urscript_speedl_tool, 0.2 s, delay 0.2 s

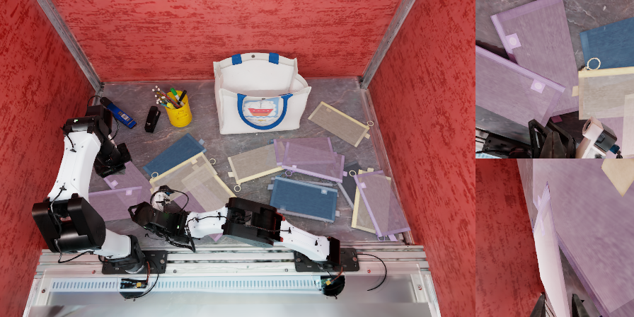R -356 939 297, -81 42 40, 38 91 -19, 22. L -372 825 392, 0 100 0, 88 0 48, 0. Camera 982, -1 88 47, 100 1 0

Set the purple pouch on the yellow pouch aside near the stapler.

speedl(in_tool([0.001, 0.000, 0.001, 0.00, 0.00, 0.00]), a=5) # right
rq_move(194) # right
speedl(in_tool([0.000, 0.000, 0.000, 0.00, 0.00, 0.00]), a=5) # left
rq_move(255) # left
